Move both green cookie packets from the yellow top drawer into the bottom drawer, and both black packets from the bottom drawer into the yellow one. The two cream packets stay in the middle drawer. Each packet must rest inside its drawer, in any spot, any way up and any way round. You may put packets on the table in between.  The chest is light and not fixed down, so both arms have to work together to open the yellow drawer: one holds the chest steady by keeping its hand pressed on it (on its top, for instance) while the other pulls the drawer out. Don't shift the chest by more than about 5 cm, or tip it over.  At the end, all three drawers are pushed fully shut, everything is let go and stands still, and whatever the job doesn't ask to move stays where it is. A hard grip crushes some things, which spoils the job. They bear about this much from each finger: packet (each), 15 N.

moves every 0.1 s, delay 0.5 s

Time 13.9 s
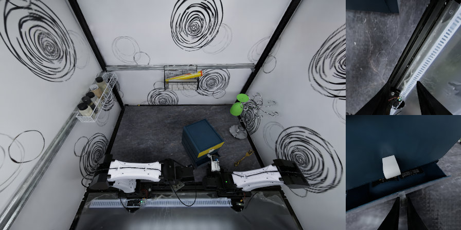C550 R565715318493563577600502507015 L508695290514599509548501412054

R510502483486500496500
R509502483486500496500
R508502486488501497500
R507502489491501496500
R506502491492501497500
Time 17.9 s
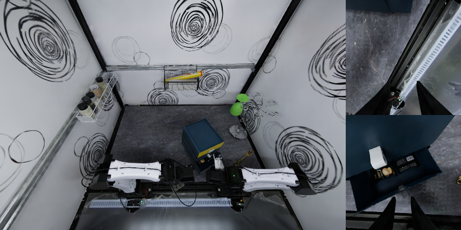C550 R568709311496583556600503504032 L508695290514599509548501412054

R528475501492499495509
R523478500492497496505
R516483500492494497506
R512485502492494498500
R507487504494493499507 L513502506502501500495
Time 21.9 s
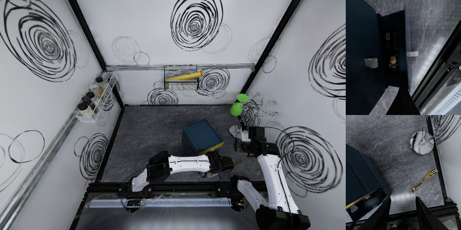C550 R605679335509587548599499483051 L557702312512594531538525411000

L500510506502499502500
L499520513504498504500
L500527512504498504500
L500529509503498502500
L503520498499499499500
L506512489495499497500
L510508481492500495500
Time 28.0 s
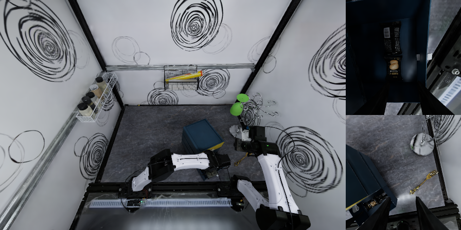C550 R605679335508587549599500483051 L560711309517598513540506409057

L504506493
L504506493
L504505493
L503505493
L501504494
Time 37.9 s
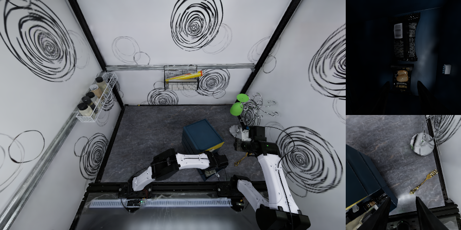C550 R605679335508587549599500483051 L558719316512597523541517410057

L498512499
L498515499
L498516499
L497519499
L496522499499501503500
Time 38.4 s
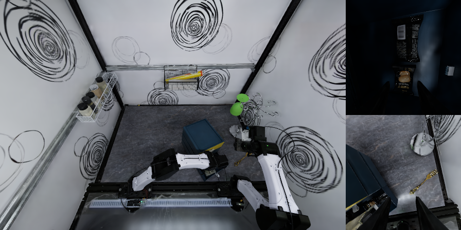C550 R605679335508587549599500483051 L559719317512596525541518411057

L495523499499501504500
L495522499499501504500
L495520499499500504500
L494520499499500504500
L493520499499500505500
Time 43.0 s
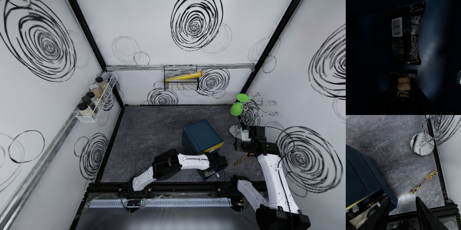C550 R605679335508587549599500483051 L558723317510596525539519410037

L498471493500500496500
L499472493500500496500
L499472493500500496500
L500474494500500496500
L506478496501500494500
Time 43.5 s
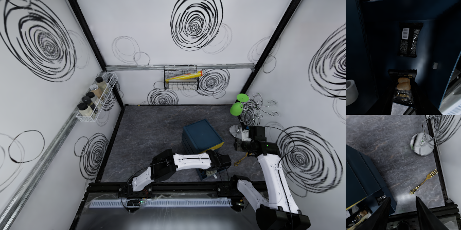C550 R605679335508587549599500483051 L557711315508597525539520410037

L512485499501500493500
L512494501501500494500
L509500501501500496500
L506502501
L505502501
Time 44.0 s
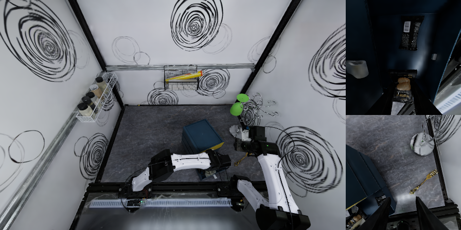C550 R605679335508587549599500483051 L553707313505597524539520410037

L503502501
L501503500
L499503500
L498503500
L497503500
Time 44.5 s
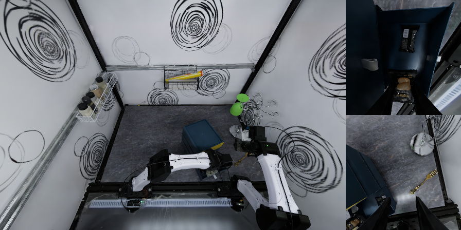C550 R605679335508587549599500483051 L555703313510596525540519411037

L497503500
L498502500
L499501500
hold
hold
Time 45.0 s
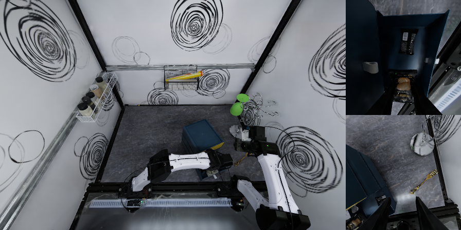C550 R605679335508587549599500483051 L557703313511596525541519411037

L486500492499500500500
L474500485498501499500
L469497481
L471491480497500495500
L475490480496499493500
L474495481496499494500
L472498482495499495500
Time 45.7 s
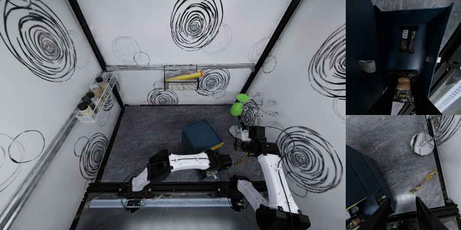C550 R605679335508587549599500483051 L554705312510596525540519410037

L470500482495499494500
L470500484495499495500
L469500493495499494500
L470501502494499494500
L472504506494499495500
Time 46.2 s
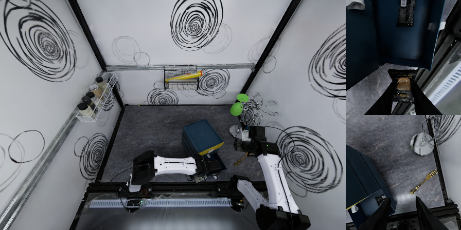C550 R605679335508587549599500483051 L538704304510597523539517410037

L477505519494500495500
L483505528495501495500
L486506530495502496500
L488507532495504496500
L490509532495505495500
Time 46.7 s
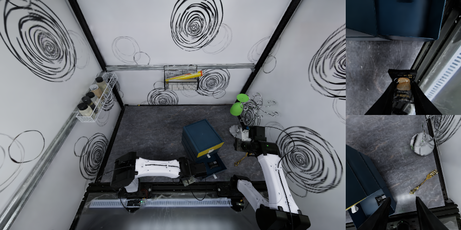C550 R605679335508587549599500483051 L523704301514597519541512409037

L491509530495505495500
L495519522496506495500
L501530515497506495500
L504530508497506496500
L506531505497505497500
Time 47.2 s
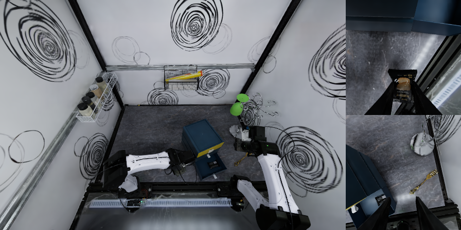C550 R605679335508587549599500483051 L513707313516597515545507411037

L509530504498504497500
L508529502499503497500
L506528502498502497500
L506518502498501497514
L507510503499501497509
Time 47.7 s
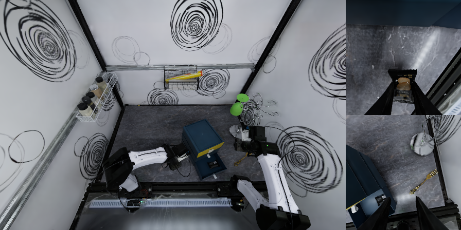C550 R605679335508587549599500483051 L509715321518598512543503410037

L506506502499501497511
L504506501498501498505
L502496499
L501486498
L500468490501501494500
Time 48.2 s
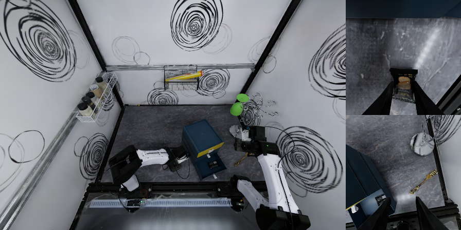C550 R605679335508587549599500483051 L509723321519597512541503409045

L501450483506501487500
L509449474509501483505
L513464465508500485505
L513484466505498491500
L515493469505496492500
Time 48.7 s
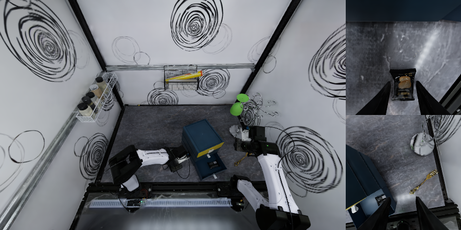C550 R605679335508587549599500483051 L510722321520597512541502409052

L521490473507495489500
L525486476508495487500
L534485483508494484500
L541486491508494483500
L539489496507494485500
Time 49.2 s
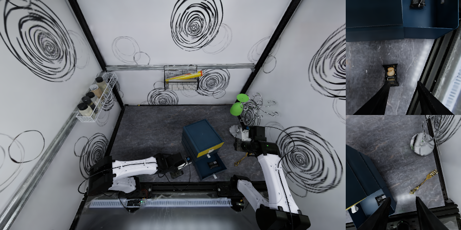C550 R605679335508587549599500483051 L514707309539590519536504407056

L543493506506495487500
L547492515506496486500
L546489517505497486500
L550486520505498486500
L553484523505499486500
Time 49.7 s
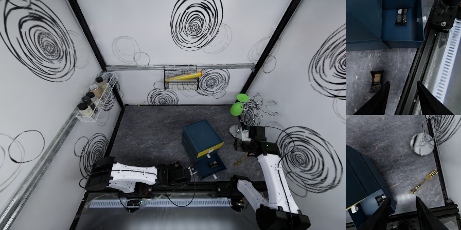C550 R605679335508587549599500483051 L525704297551582527537508407056

L547486521505499488500
L543488520504500490500
L538489517503500492500
L538490517502500493500
L530491512501501494500
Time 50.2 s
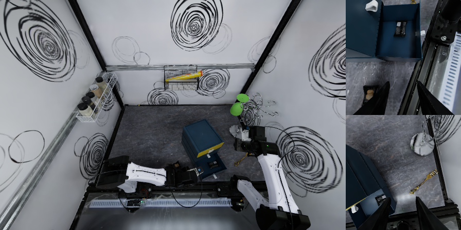C550 R605679335508587549599500483051 L535706300555577531540508409056

L526493510501501495500
L523494509501501495500
L524494509501501496500
L522494509500501496500
L521493508500501496500
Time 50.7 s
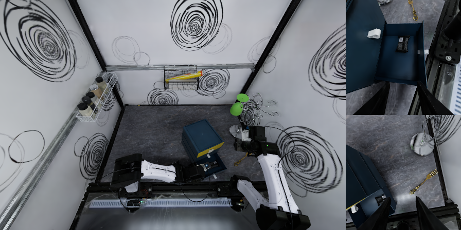C550 R605679335508587549599500483051 L547706307559573534542509409056

L519494508500501496500
L519495507500501496500
L519496507500501496500
L517495506500501496500
L515493505501501496500
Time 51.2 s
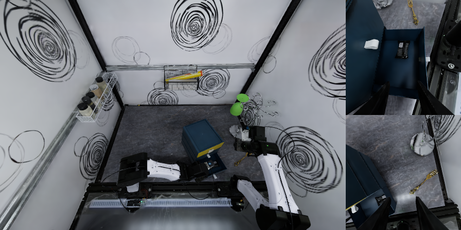C550 R605679335508587549599500483051 L552706309560572535541509409056

L513493505501501496500
L512493505501501496500
L512493505500501496500
L512493504500500496500
L510494503500500497500
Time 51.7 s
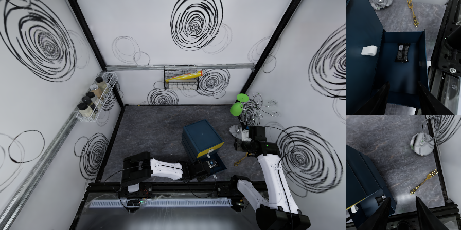C550 R605679335508587549599500483051 L555706310560572534541509409056

L507496501
L503499500
hold
hold
hold
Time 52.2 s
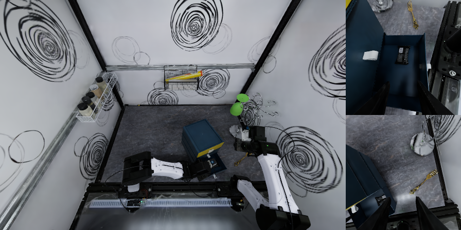C550 R605679335508587549599500483051 L557705311562571534541508409056

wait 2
L504506506
L508512512499499499500
L513517514
L515518511
L518515508
L520512506
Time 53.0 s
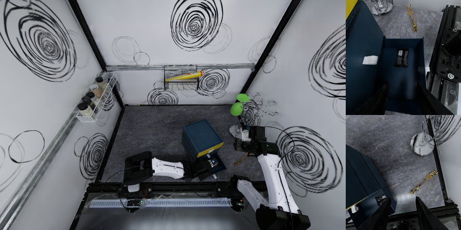C550 R605679335508587549599500483051 L558705311563570534541508409056

L514506505
L512506505
L510507505
L511508505
L507507503
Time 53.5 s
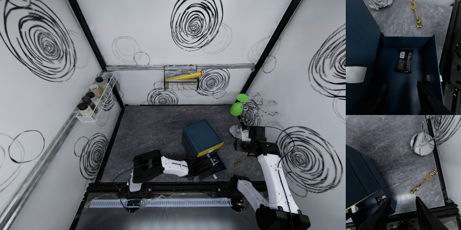C550 R605679335508587549599500483051 L563712316561571534542507410056

L505506502
L506504502500501499500
L507505502
L507507502
L506507502
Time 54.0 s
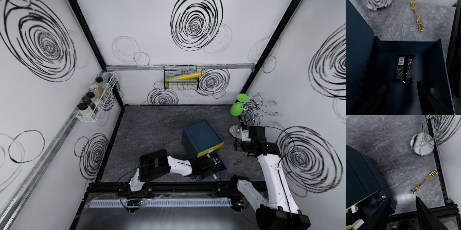C550 R605679335508587549599500483051 L568716318563570534542507409056

L505506502
L503503501
L502501501
hold
hold
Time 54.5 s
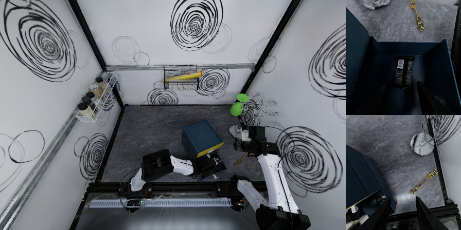C550 R605679335508587549599500483051 L570718319563570534541506409056

hold
hold
hold
hold
hold
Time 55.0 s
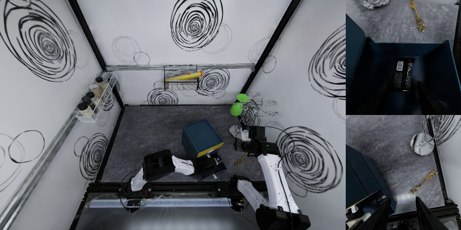C550 R605679335508587549599500483051 L571719319563570534541506409056

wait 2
L502504501
L505508503
L508510505
L510510506
L509506505
L507504503
L502505501499501501495
L500505500499501501495
L498505500499500502495
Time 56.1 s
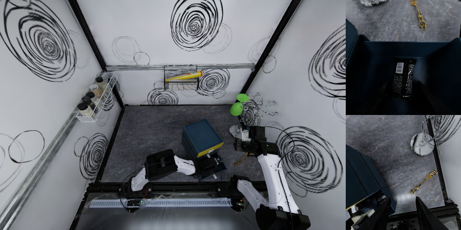C550 R605679335508587549599500483051 L573722320563570534541506409056

L498505500500500502495
L497505500500500502495
L497505500500500502495
L497505500500500502495
L497505500500500502495
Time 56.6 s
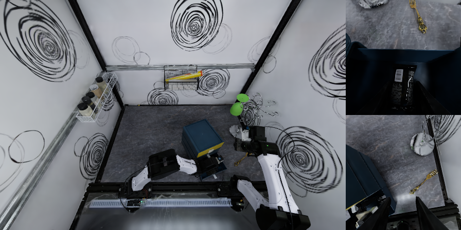C550 R605679335508587549599500483051 L575722321565569533541505409052

L497505500500499502495
L496505500500499502495
L496505500500499502495
L496505500500499502495
L496505500500499502495
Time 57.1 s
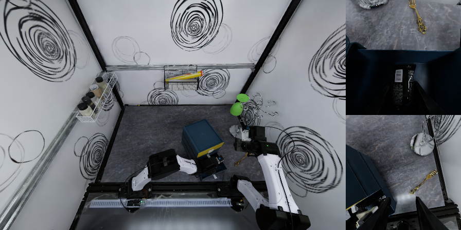C550 R605679335508587549599500483051 L576722321565569533540505409044

L494500497500500502508
L491496493
L485489490
L479483487
L473476484
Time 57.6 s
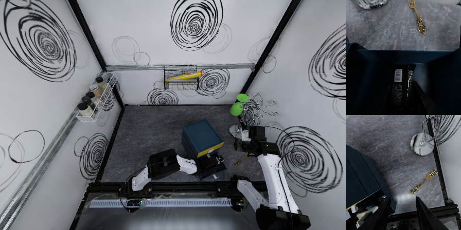C550 R605679335508587549599500483051 L576722321565569533540505409041

L474469480
L476459477
L478450477500502495500
L477444481500500494500
L475445484500499494500
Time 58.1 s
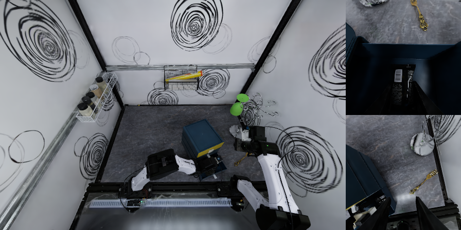C550 R605679335508587549599500483051 L572722321563571533541506409041

L483458489500499494500
L490473492500499495500
L497484494499499496500
L499488494499500496500
L501486493499500495500
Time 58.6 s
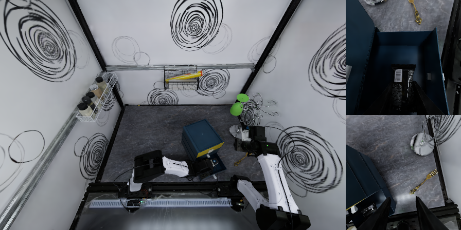C550 R605679335508587549599500483051 L561713314560573533540508409041

L502485494499501495500
L503484495500501494500
L504484497500500495500
L504489498500500496500
L504495499
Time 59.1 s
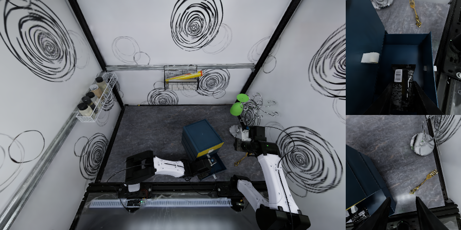C550 R605679335508587549599500483051 L557708313560573534541508409041

L503498500
L503498501
L502499501
hold
hold
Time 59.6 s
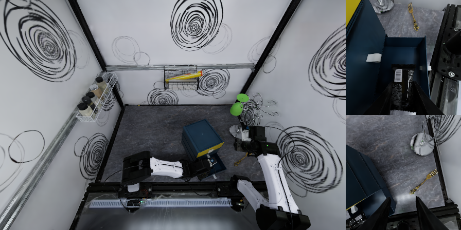C550 R605679335508587549599500483051 L557704312562571534541507409041

hold
hold
hold
L486500495
L472500489
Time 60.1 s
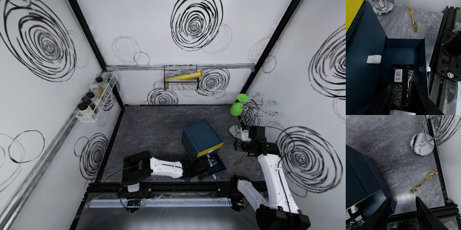C550 R605679335508587549599500483051 L557704312563570534542506409041

L464499485499500500500
L461498484
L461499487499499499500
L462503490
L463511497498499501500
L464518502
L468521504
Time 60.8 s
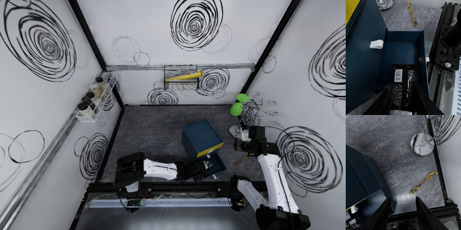C550 R605679335508587549599500483051 L549704309563570532541506409041

L475529507
L485532509499500499500
L493533507
L499534504
L503527502
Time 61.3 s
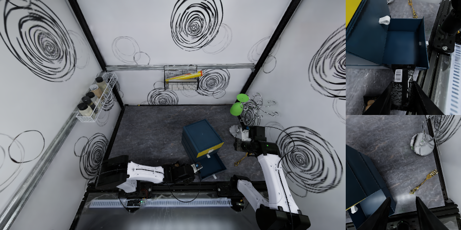C550 R605679335508587549599500483051 L534706305563571532541504409041

L504521502
L503512502500502498514
L502507502500501499507
L500504501500501500509
L498506500
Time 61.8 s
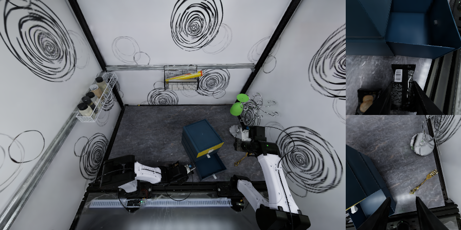C550 R605679335508587549599500483051 L528719308561572531543503410041

L494496499
L491486498
L486472499
L483463499
L482465500499501503500
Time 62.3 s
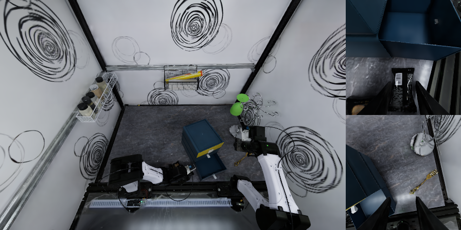C550 R605679335508587549599500483051 L530721308565570531542502409052

R489500497501496501500 L480468502498501505500
R478500494501492501500 L478471504497501507500
R472501491501490501500 L479473505497501508500
R472503487500491502500 L482471509498502507500
R476506485499493501500 L483471513498502507500
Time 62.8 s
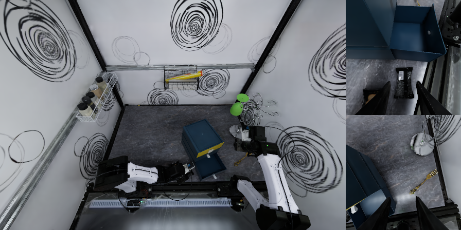C550 R605679335508587549599500483051 L527711308567567532542501409053

R479507485498494501500 L484473515498502507500
R480507485498494500500 L486471516498503506500
R482507485498494500500 L487470516498504506500
R483506486499495500500 L488471516498504505500
R485506486500495500500 L489469516498504505500
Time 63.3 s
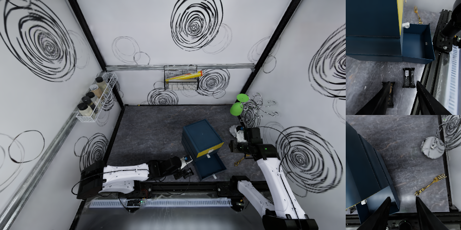C550 R595678334500585552600502498051 L523696312567567532544500410053

R486506486500495499500 L490470515497505505500
R488506487500496499500 L492473515497505505500
R488505488500496499500 L498476517496505506500
R489505489501496499500 L503478518495505507500
R491505489501496499500 L507480517495505507500
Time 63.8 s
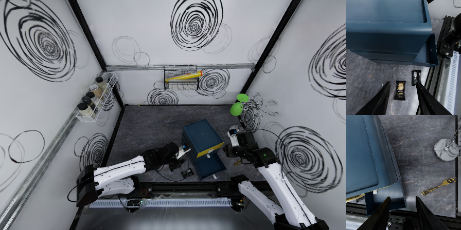C550 R585678329490585552599503513051 L519682322565568534545501411053

R491505490502496499500 L513483518495504507500
R491504491503497499500 L519488517495504508500
R491504492503497499500 L522491517494503508500
R491503495504498499500 L524495518494502508500
R490502497505498499500 L525496518494502508500
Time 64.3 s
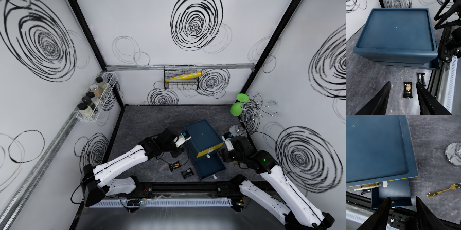C550 R577679324483584552597504526051 L519668333563570533545502410053

R490501498506498500500 L525496517495502508500
R485499504509499502500 L526500518495501509500
R482498509511501503500 L525504516495501509500
R482497511512502503500 L520507514495501509500
R488497511509504503500 L513517506495501508500
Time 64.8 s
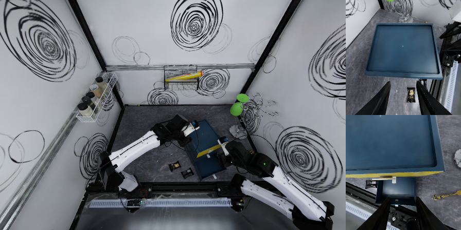C550 R571680320477583552593503537051 L530662343560575529543502410053

R496497510506506502500 L506524500496501507500
R500497509504506501500 L502526496497501506500
R501499507503504501500 L501522496497501505500
R501499505503503500500 L502522497498501504500
R501500505503503500500 L503520498498501503500
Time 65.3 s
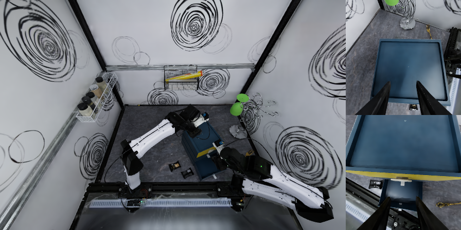C550 R564681319472578556589501545051 L542660353556578527543501410053

R501500504502503500500 L502521498498501503500
R501501502 L502520498499501503500
L502516498
L502515497
L502514497
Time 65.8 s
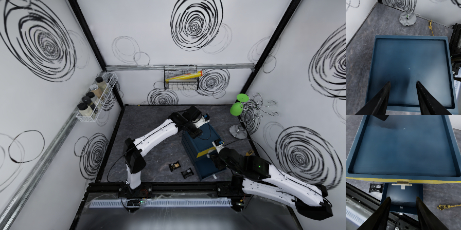C550 R563680320472576559591501542051 L543665353553581525543500410053

L501516497
L501513497
L498513495498501503500
L496513494497501504500
L495513493497501504500
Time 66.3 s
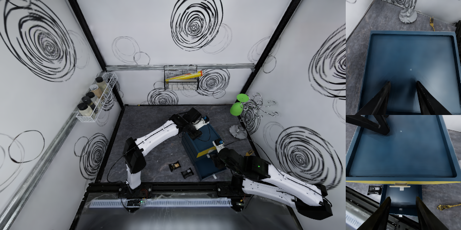C550 R564680321474575561592500539051 L543669354552581525543500410053

L495513493497501504500
L495513493497501505500
L495513493497501505500
L495513493497501505500
L495513493497501505500
